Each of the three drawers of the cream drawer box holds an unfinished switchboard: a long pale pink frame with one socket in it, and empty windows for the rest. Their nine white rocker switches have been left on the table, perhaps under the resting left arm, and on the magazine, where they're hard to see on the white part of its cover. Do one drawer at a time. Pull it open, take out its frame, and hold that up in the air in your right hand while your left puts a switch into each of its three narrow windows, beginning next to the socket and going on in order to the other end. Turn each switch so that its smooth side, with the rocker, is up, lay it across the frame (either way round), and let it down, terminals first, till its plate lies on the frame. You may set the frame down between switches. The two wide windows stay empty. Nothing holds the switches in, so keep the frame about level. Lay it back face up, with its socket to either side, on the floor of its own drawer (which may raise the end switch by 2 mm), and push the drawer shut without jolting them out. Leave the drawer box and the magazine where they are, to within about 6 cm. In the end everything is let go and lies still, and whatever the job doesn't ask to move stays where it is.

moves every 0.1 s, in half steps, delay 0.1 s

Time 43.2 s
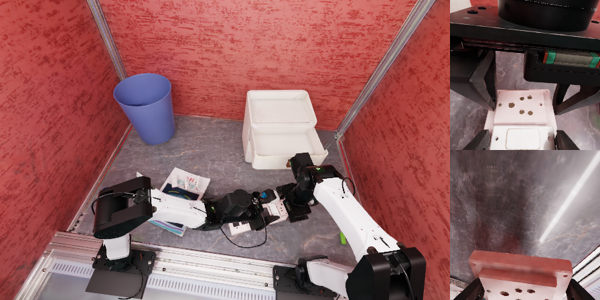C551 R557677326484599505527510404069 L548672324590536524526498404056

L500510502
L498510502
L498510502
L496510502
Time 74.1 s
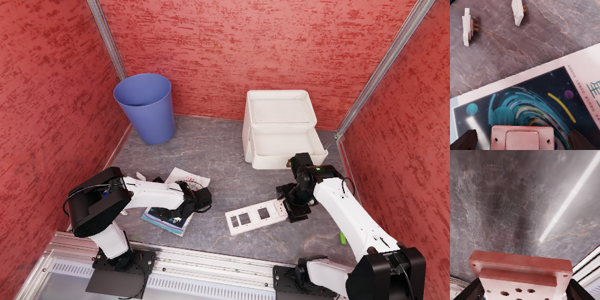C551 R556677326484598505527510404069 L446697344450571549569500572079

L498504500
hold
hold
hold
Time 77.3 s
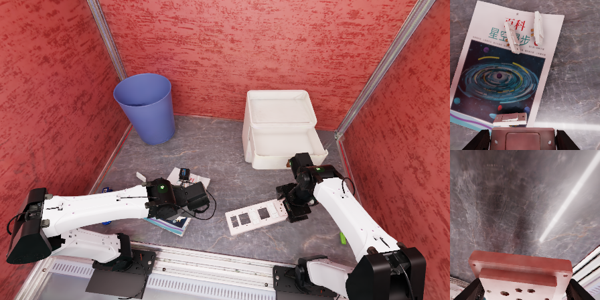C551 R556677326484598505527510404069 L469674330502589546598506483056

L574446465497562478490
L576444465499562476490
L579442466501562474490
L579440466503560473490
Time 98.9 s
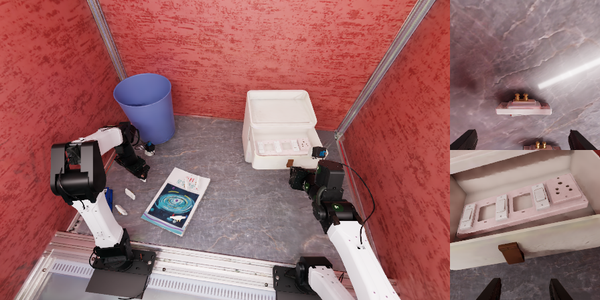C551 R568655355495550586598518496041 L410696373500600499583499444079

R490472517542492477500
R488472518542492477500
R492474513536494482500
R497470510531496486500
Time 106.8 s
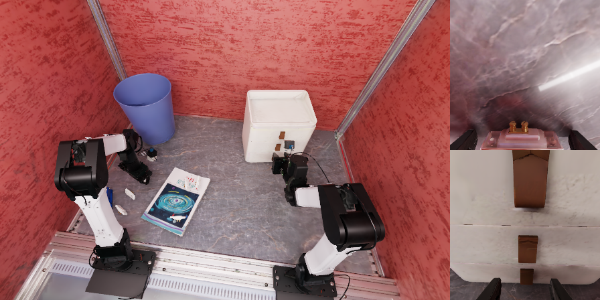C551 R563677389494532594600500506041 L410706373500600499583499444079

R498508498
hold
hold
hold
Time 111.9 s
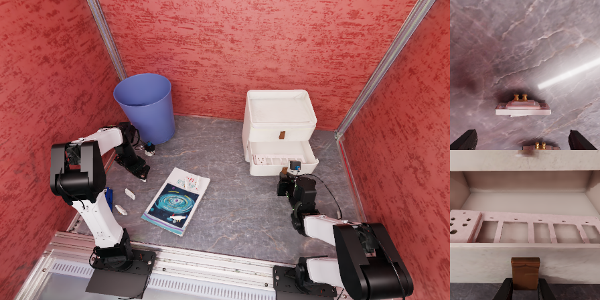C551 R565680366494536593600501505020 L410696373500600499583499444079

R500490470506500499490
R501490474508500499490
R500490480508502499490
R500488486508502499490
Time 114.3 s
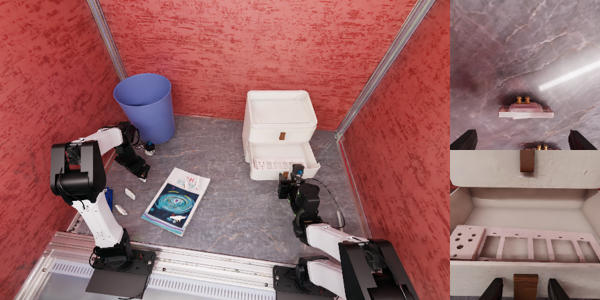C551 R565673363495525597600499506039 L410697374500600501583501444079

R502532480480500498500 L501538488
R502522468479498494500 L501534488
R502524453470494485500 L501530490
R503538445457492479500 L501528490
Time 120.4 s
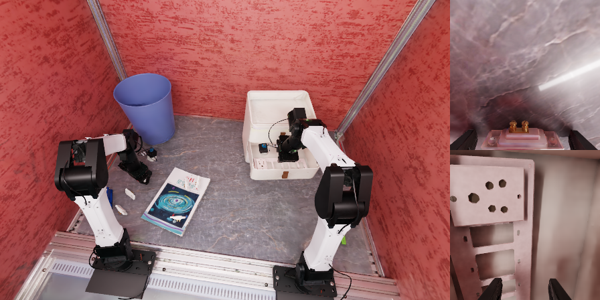C551 R561674383486595528496472596039 L410706372500600499583500444079

hold
hold
hold
hold
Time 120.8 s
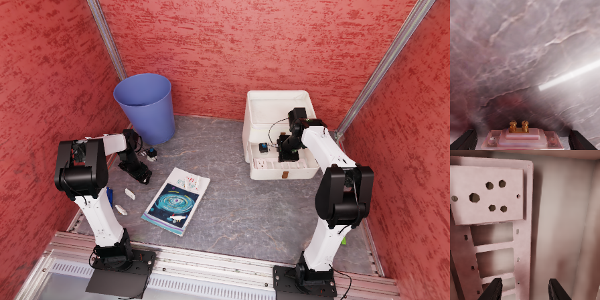C551 R561673383486595528496471596039 L410706372500600499583499444079

R500514502 L499488506502500500500
R500528504 L499476510504500500500
R499536506 L499468508
R499536510 L500462504
R498532514 L500460500
R498532514 L500454498502500500500
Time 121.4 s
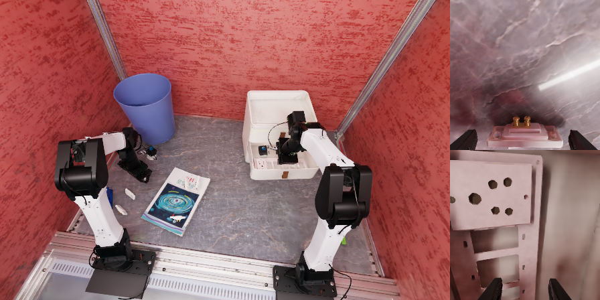C551 R561677383486595528496471596039 L410704373500600498583499444079

R497528512 L500458502
R497528510 L500460502
R497530508 L500464500
R497532506 L500464500
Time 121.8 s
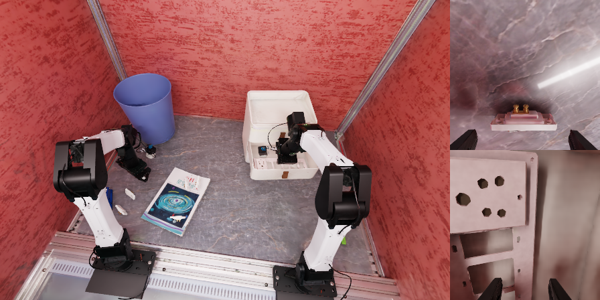C551 R561678384486594530496469595039 L410700372500600497583498444079

R495536507494502499500 L500468504
R495538507494502499500 L500472504
R495542507492502499500 L500476504
R497548506492502499500 L500478504
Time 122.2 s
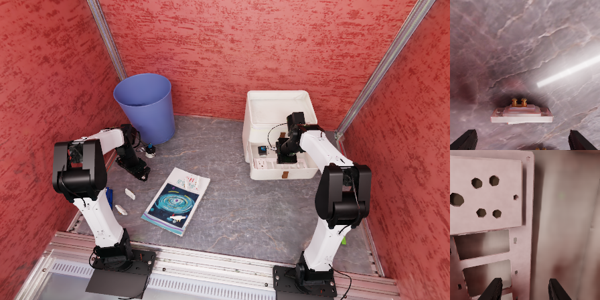C551 R561678385486594531497468595039 L410699372500600496583498444079

R498544504492502499500 L501478506
R498540504492502499500 L501478506
R498534502494502499500 L499482506
R498532502494502499500 L498490504
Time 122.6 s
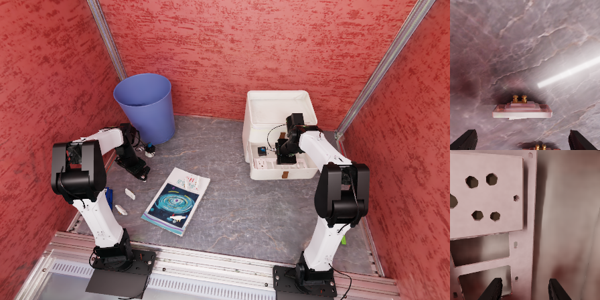C551 R561680385486594531497469595039 L410697372500600499583500444079

R498532502492502499500 L500496502
R498530502492502499500
R498526502494502499500
R498512502
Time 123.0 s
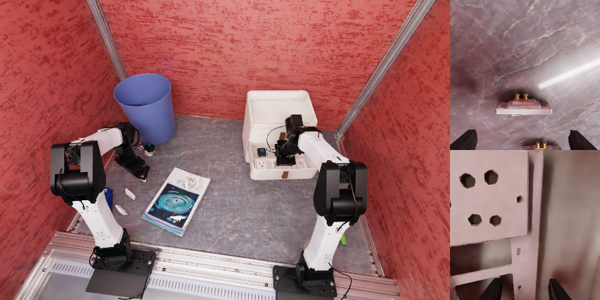C551 R561684385486595527497472596039 L410696373500600499583500444079

R498500504
hold
hold
hold
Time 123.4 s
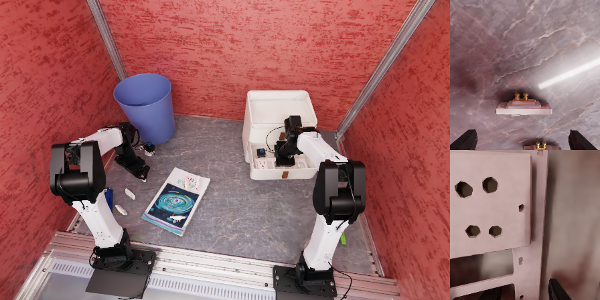C551 R561684385487595528498472596039 L410696373500600499583500444079

hold
hold
R498500502500500500473 L500512502
R498500502500500500473 L500522502
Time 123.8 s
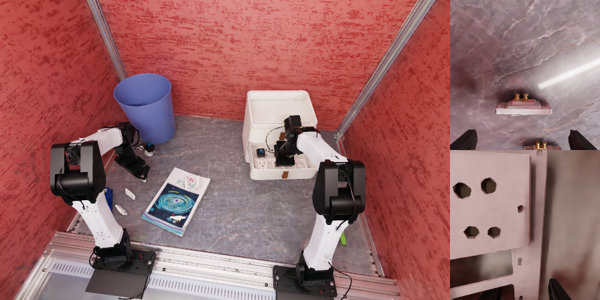C551 R561684385487595528497472596027 L410696373500600499583500444079

R500498500500500500485 L500530502
R500496498500500500492 L502538500
R500478502502500500492 L501542494
R499458506504500502492 L501544492494500499500
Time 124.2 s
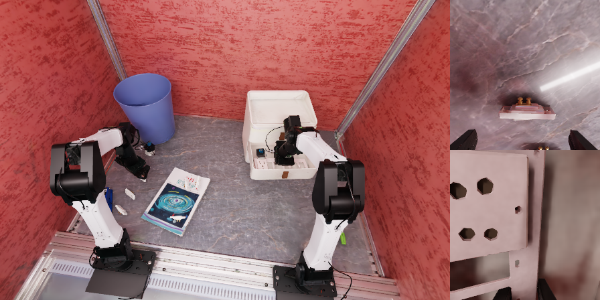C551 R561684386487595528497471596020 L410698374499600502583501444079

R496438502502502502490 L501544494494500499500
R497426492 L501544494494500499500
R497424478494502501490 L501546490492500499500
R500424466490500499490 L503546488492500499500
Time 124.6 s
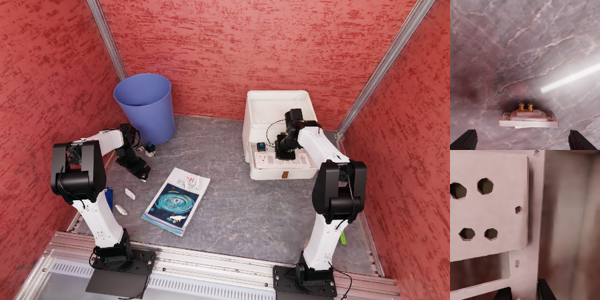C551 R560675388487594531498469595020 L410699374499600502583502444079

R499420462492500499490 L503546488492500499500
R499418460494500499490 L501546488492500499500
R489432439494496499490 L501542488492498499500
R480438418496494498490 L501538488492498499500
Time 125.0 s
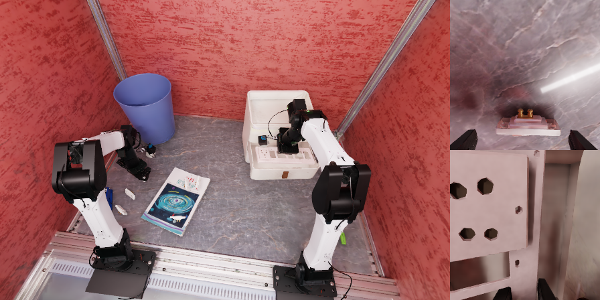C551 R559665386487595528498471596020 L410701374499600502583502444079

R478448414498492498490 L503534488492500499500
R477454406500492498490 L503532488492500499500
R476466404500492496490 L502532486492500499500
R476480398498490496490 L500532486492500499500
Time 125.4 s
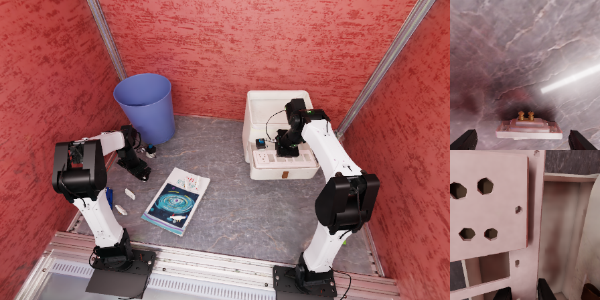C551 R555660374487596526492473596020 L410702374499600502583502444079

R482484420498492496490 L500528486492500499500
R482486422498492496490 L501516492
R480490420498490496490 L500504500
R474496404496486497490
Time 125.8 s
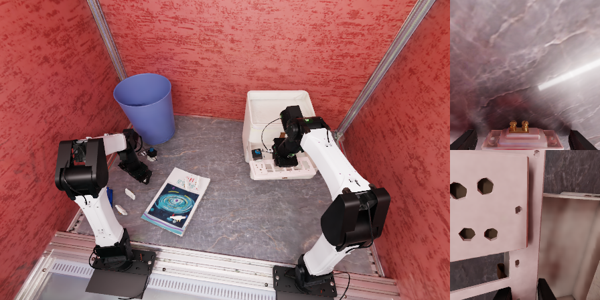C551 R550660363487597523486476596020 L410706373500600498583499444079

R481492424498490496490
R481496426498488496490
R479506424495484495490
R473518409493478493490
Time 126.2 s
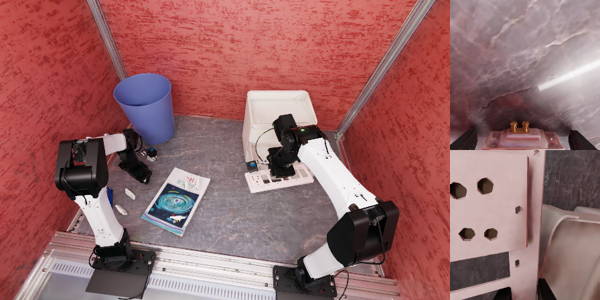C551 R545661352488597519477479595020 L410706373500600498583499444079

R481510428495482495490
R484514431495480495490
R480520432493476493490
R477530428491472491490
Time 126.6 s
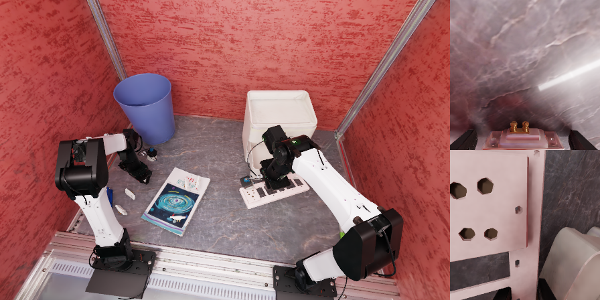C551 R540664342489599513466484593020 L410706373500600498583499444079

R471532425491468489490
R475532424493466489490
R485522441495474493490
R488518449497476494490
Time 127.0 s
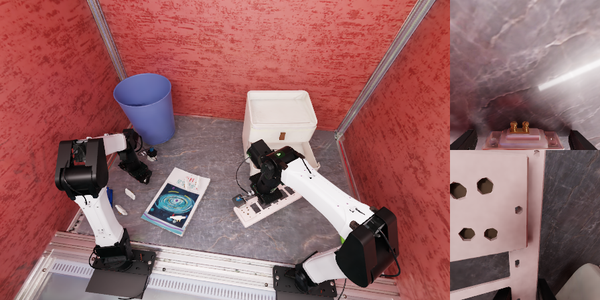C551 R533671331493600505449493586020 L410706373500600498583499444079

R488518453497476494490
R488520451497476492490
R488520451497476492490
R493514461497482494490
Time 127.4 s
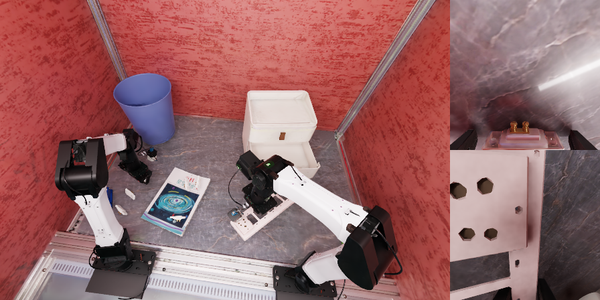C551 R529675324496600502439496579020 L410706373500600498583499444079

R498514466497484494490
R503508475500490496490
R505510477498492496490
R508510479498492496490
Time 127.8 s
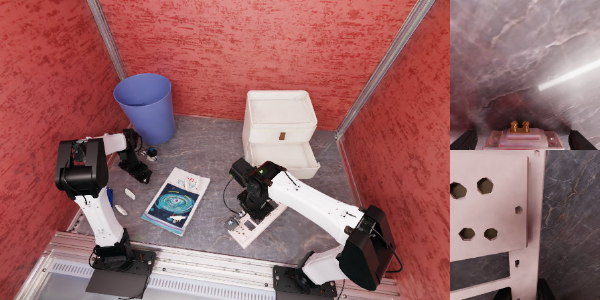C551 R527676321498600501434498575020 L410706373500600498583499444079

R505510477498490496490
R505510475497490494490
R505512475497490494490
R505512475497492494490
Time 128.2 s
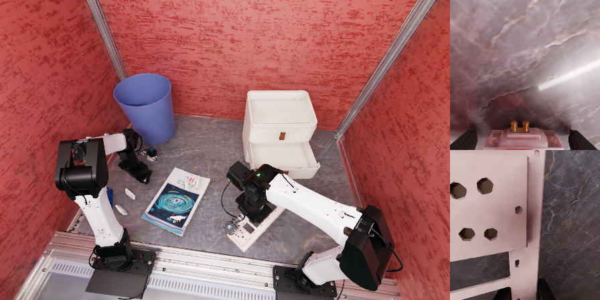C551 R525677319499600501431498573020 L410706373500600498583499444079

R510512479495494495490
R510508485495496495490
R513506488498498496490
R513506488
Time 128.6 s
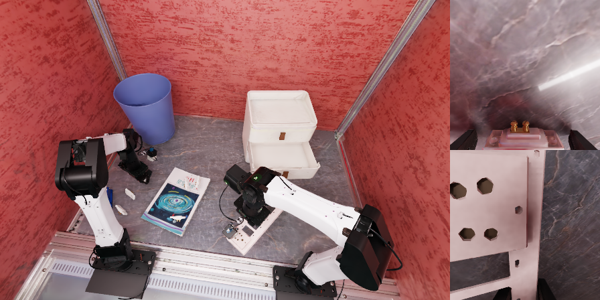C551 R525678318500600500430499571020 L410706373500600498583499444079

R513504488
R515504488
R513502490
R509498493
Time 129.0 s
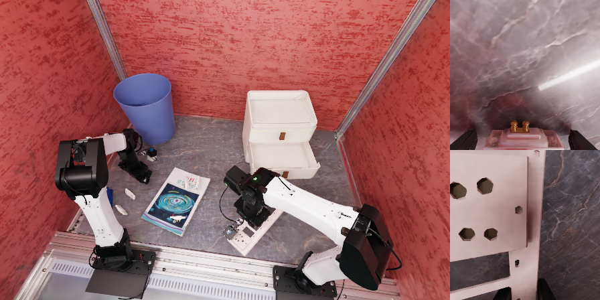C551 R526680317501600499429501571020 L410706373500600498583499444079

R505494495
R504494498
R504496498
R504500498
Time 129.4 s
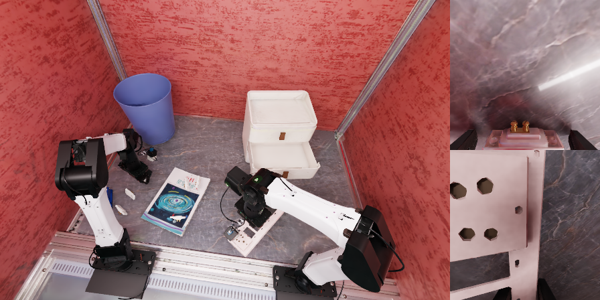C551 R526679317500600500429500571020 L410706373500600498583499444079

hold
hold
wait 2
R502500500498522498490
R500500500500544500490
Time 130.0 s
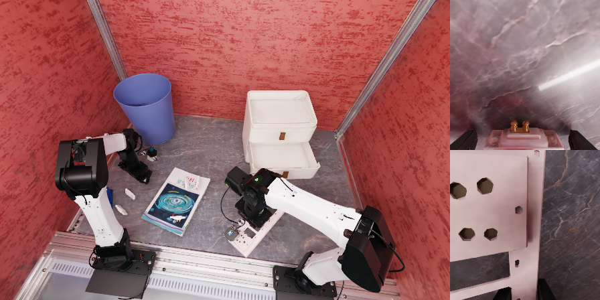C551 R526679316501600499430501571020 L410706373500600498583499444079

R500500500500584500490
R498500502500616500490
R498500502500640500490
R498500502500652500490
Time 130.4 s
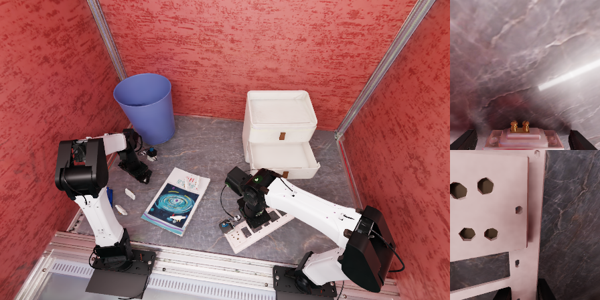C551 R527679316501600499466501594020 L410706373500600498583499444079

R498500502500658500490
R496500502500660500490
R497500504502662502490
R495500505502662502490
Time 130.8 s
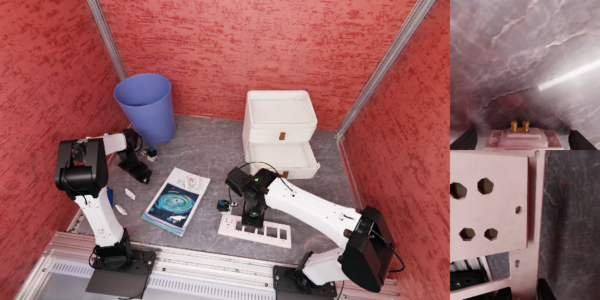C551 R527679316502600498538501592020 L410706373500600498583499444079

R495500505502664502490
R495500505502664502490
R495500507502664502490
R495500507502664502490
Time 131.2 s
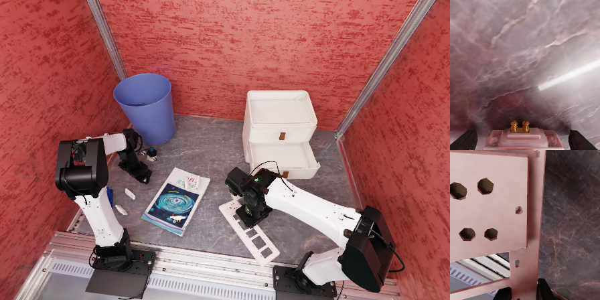C551 R527679316502600498591499541020 L410706373500600498583499444079

R493500507504664502490
R493500505504664502490
R493500505504664502490
R493500507504664502490
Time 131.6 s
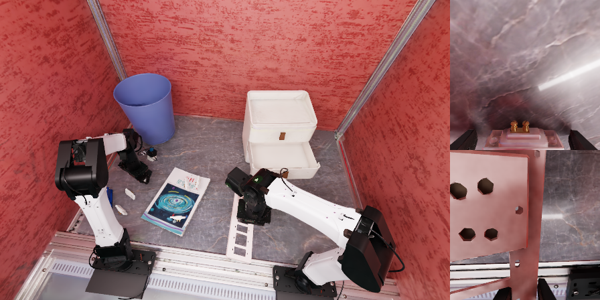C551 R527679315502600498594497466020 L410706373500600498583499444079

R493500507504662502490
R493500507504662502490
R507508505502620498490
R519518506499580494490
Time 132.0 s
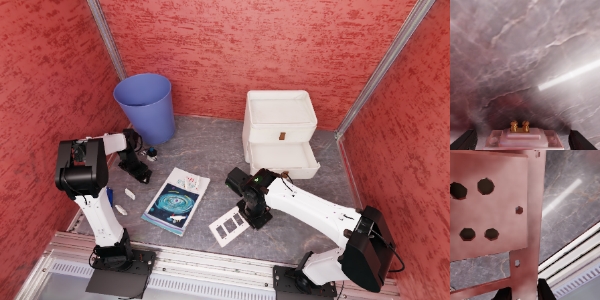C551 R527679315502600498548497413020 L410706373500600498583499444079

R543534503492546487490
R561544503486530482490
R553540504488518483490
R556544499484512482490
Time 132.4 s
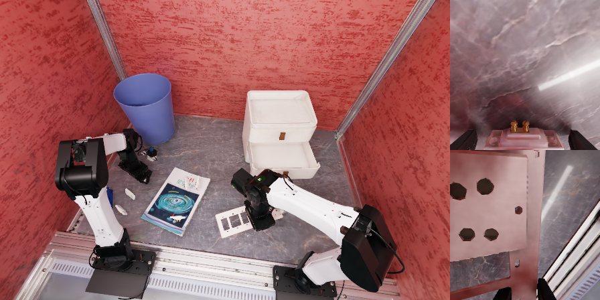C551 R535684315508599491529489405020 L410706373500600498583499444079

R564548494479508480490
R554538498482506482490
R550536498482504484490
R548532498482502484490
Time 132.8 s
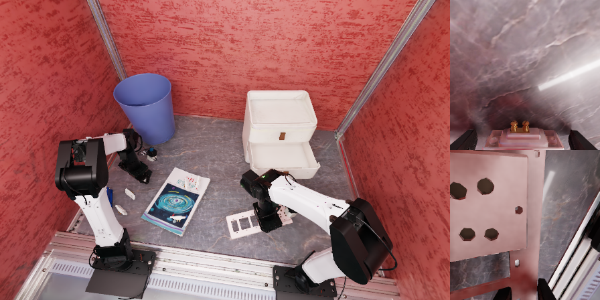C551 R543689314514597481524478405020 L410706373500600498583499444079

R550538494482502484490
R550538494484502486490
R536536498489500489490
R527534505493498491490
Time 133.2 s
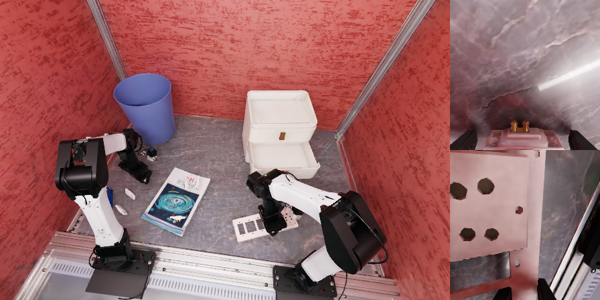C551 R549694311517594472521468407020 L410706373500600498583499444079

R517532508497498492490
R515532508499498492490
R513528508499500494490
R511526509499500494490
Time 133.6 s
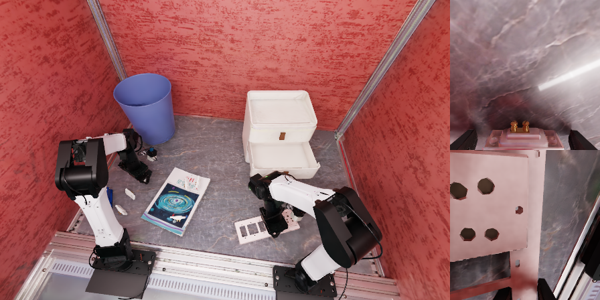C551 R551698311518594470521466408020 L410706373500600498583499444079

R511524509501500494490
R509524507501500494490
R509524505499500494490
R509524505499500492490
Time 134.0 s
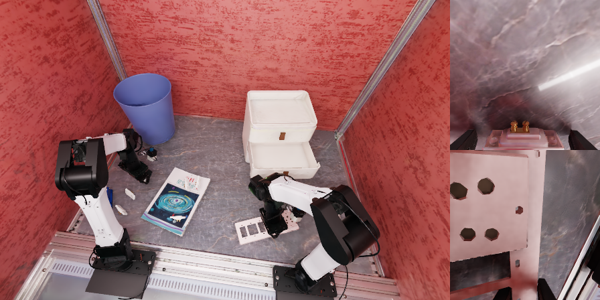C551 R551700312518594470521467408020 L410706373500600498583499444079

R509518505499500492490
R509514505499500494490
R511510505499500494490
R510510503499500494490
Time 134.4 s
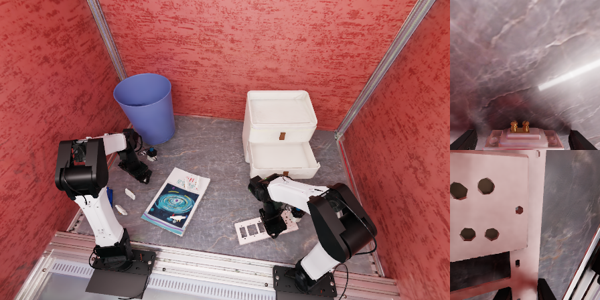C551 R551702312518594470521467408020 L410706373500600498583499444079

R510508503499500492490
R510508503499500492490
R510506503499500494490
R506504503
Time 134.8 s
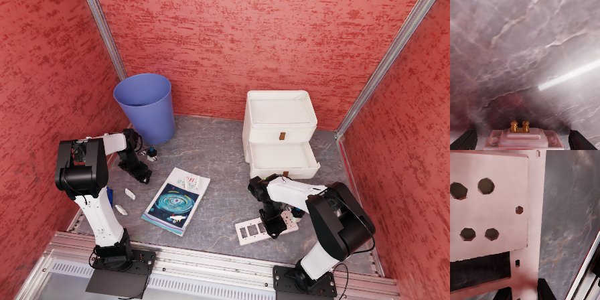C551 R551702312520593470521466409020 L410706373500600498583499444079

R504502502
R502500500
R500500500
hold
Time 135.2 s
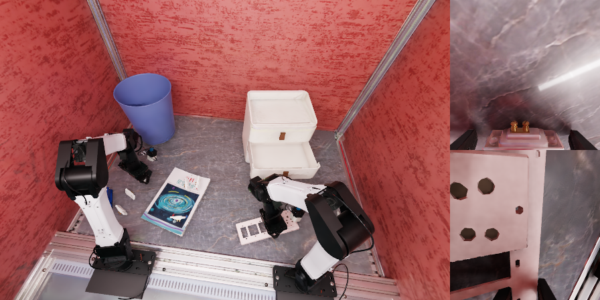C551 R552703312521593470521466408020 L410706373500600498583499444079

R500500498500500500515
R500500500500500500515
R500500500500500500511
hold
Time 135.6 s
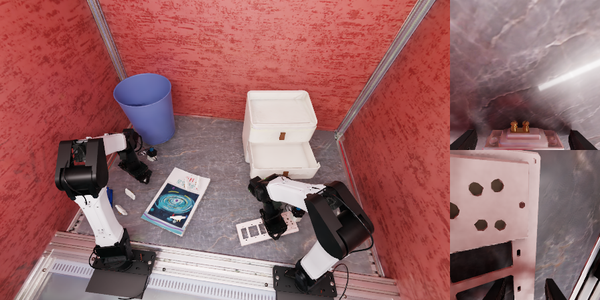C551 R552703312521593470521466408033 L410706373500600498583499444079

hold
hold
R493486507502500502500
R488472516
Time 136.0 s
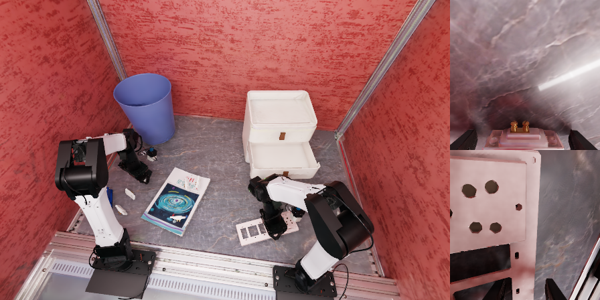C551 R552703312521593470521466408033 L410706373500600498583499444079

R492458521507500505540
R497446523511500507540
R516452518520496514533
R530458518529492521514
